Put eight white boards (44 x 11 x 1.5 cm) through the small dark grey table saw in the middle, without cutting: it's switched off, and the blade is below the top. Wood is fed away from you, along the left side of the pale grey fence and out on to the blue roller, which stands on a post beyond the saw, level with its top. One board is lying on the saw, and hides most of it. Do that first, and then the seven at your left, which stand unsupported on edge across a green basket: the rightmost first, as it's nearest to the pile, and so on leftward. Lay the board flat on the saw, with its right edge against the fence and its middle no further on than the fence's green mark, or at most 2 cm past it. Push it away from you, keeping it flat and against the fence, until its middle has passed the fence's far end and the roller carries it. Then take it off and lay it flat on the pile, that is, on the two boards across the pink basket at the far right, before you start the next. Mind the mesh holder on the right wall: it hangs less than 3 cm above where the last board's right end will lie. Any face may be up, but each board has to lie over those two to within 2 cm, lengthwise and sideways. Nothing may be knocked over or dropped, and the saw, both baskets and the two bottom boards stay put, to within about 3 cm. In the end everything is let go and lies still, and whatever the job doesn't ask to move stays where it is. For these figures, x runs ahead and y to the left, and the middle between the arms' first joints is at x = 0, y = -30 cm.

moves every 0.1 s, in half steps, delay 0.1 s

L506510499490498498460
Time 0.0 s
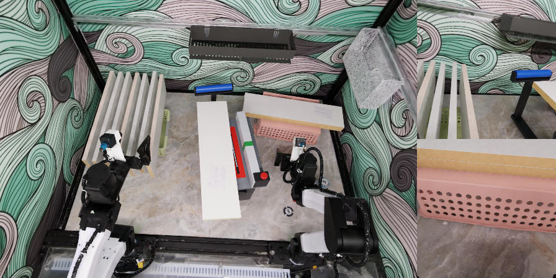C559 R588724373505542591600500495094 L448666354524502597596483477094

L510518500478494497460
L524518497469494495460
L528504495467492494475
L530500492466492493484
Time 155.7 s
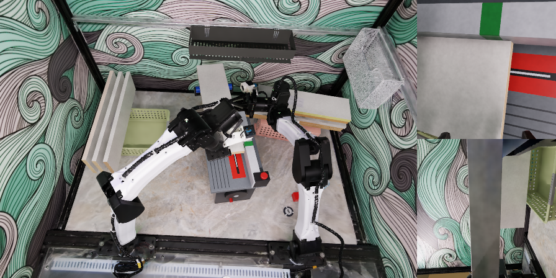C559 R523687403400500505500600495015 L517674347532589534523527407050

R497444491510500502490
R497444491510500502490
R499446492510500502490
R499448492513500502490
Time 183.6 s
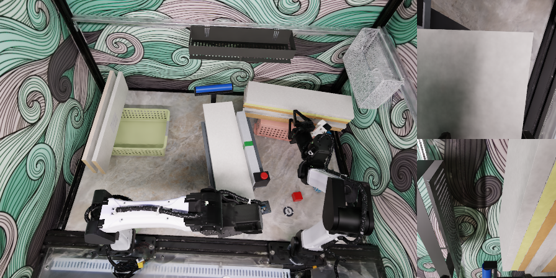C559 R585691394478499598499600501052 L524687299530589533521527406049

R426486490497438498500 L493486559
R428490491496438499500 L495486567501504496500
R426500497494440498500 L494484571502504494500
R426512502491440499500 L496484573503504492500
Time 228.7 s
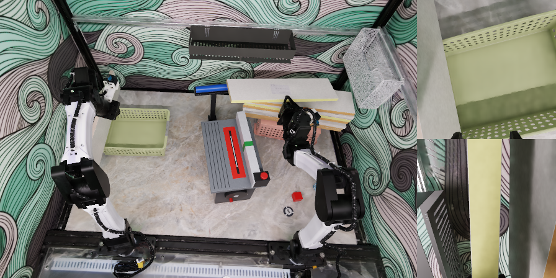C559 R582686410509505599491600496015 L417691394505588547597507476033

R566466468523536494490 L433500536504476491500
R561476472522534493490 L437502534502478490500
R553482476519530494490 L443502529502480490500
R546490479517526493490 L450502523502482490500
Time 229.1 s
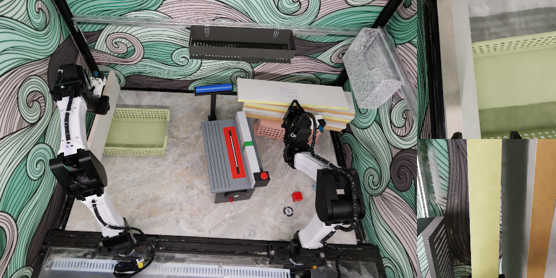C559 R590689407523504597494600497015 L405692401502587549599505488033

R539494483516522494490 L461502514501484491500
R534504487513518495490 L478498507500490493500
R528510491511516495490 L492496501502494494500
R526512491511514495490 L497496498502496494500
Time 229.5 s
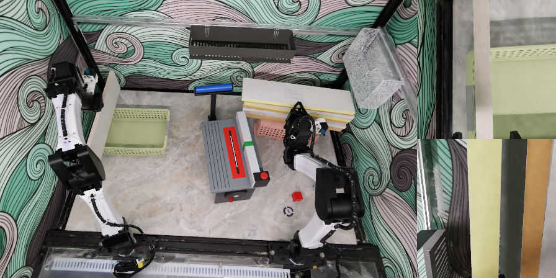C559 R594690406531503595496600498015 L399693403500587549600503494033

R524508490511512495490 L497496498502496494500
R521504490512512496490 L497496498502496494500
R521502490512510496490 L498496496502496494500
R521504490511512498490 L498496499
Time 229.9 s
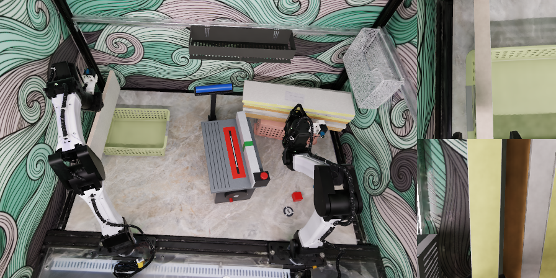C559 R595694406533504594498600496015 L399693403500587549600502495033

R521506490509510497490
R520504489508510499533
R520504489508510499533
R518508488507508497525
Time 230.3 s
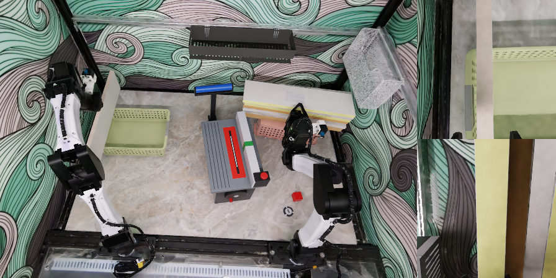C559 R596692406535500594499600500035 L399693403502587549600500496033

R517526490498508499500
R517530490497508498500
R517532490494508498500
R516534491494506498500
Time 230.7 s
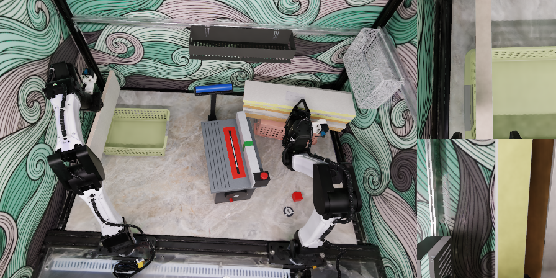C559 R596690406535497593498600504047 L399693403502587549600500496033

R512532494492506497500
R508524496494504498500
R504524498491502499500
R503524500491502499500
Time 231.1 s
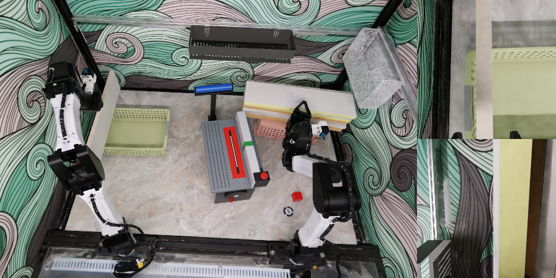C559 R597691405537495593499600505047 L399692403502587549600500496033

R501524498491500499500
R500524500491500499500
R497522500491498499500
R493520503493496500500
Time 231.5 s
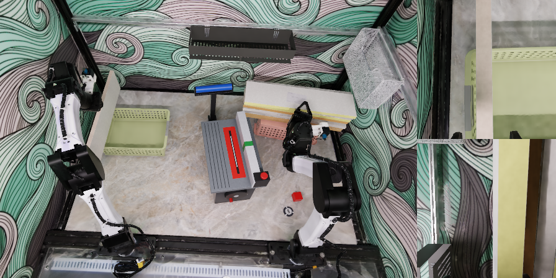C559 R599691404539495592500600505047 L399692403502587549600500496033

R491520503493496500500
R491520503493496500500
R492516504493496500500
R493510503494496501500
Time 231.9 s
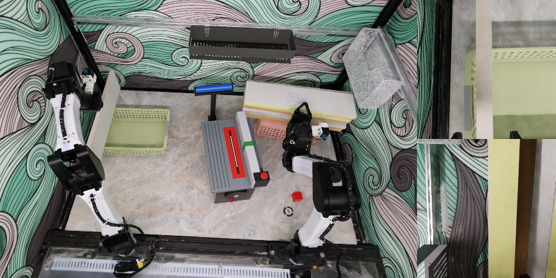C559 R599693404540497592500600504047 L399692403502587549600500496033

R494506501
R494500501
R497496500
R497494500
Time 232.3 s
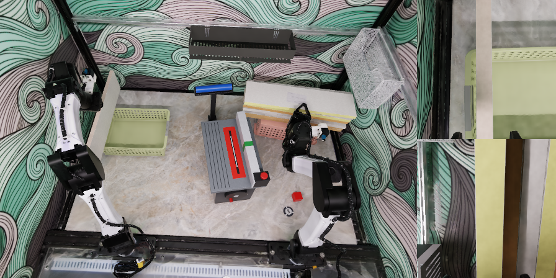C559 R599695404539499592500600501047 L399692403502587549600500496033

R498494499
R498492499
R501492498
R501492498
R500492500
R500494500
R495496487503496500500
R488502472500492500500
R483502461501494498500
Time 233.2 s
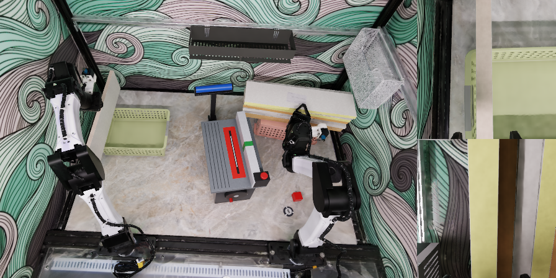C559 R598696404538501593499600499047 L399692403502587549600500496033

R480490459506496499500
R484482474510498500462
R490480486510498500462
R498478496509500501481
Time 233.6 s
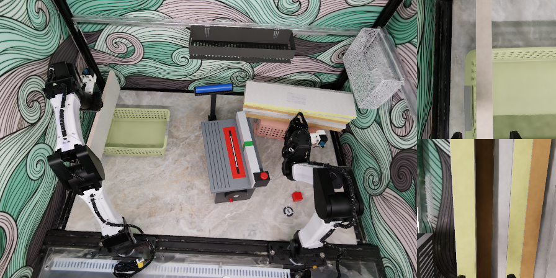C559 R596699398535503594500600497020 L399692403502587549600500496033

R500478497507500500500
R501480498507502500500
R501480498507502500500
R501488506 L498510499
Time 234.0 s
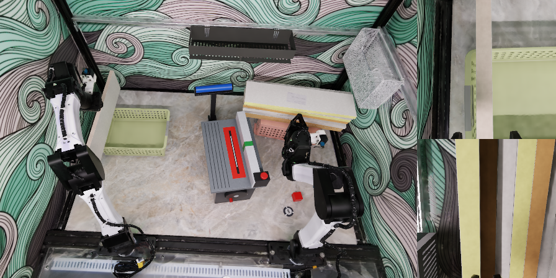C559 R596698398535502594499600499010 L399692403502587549600500496033

R504496512 L498518499
R504498522 L497528500
R506502533 L498532499
R506506541 L497526500
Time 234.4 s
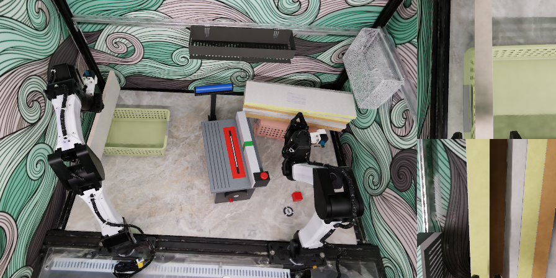C559 R596696399535499594499600501010 L399696403502588548600500496033

R506510541 L497518500
R508512537 L496512502505500503500
R511512537 L496512502505500503500
R513514538 L496512502
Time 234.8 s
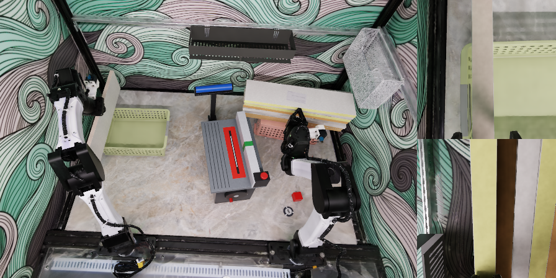C559 R596695403535497594499600503010 L399700403502588548600499496033

R511516540 L497512500
R510518534494500498500 L498510499
R507520529494498498500 L498506499
R504520512493498500500 L500504497
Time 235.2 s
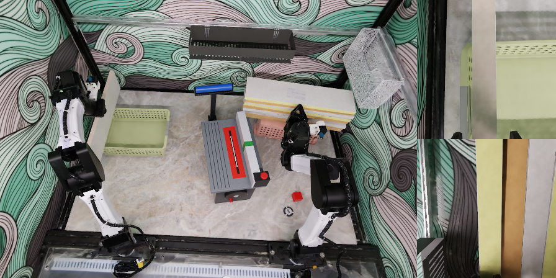C559 R596694407535496593499600504010 L399703404502588548600500496033

R503520500491500499500
R492510477491488499500
R483500459492480497500
R480492455494478498500
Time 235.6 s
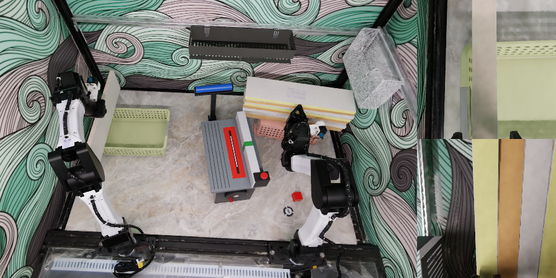C559 R596695405533498594499600503010 L399703404502588548600500496033

R481476467497478498520
R483482479497478498520
R484494484492480497511
R486502485490482498500
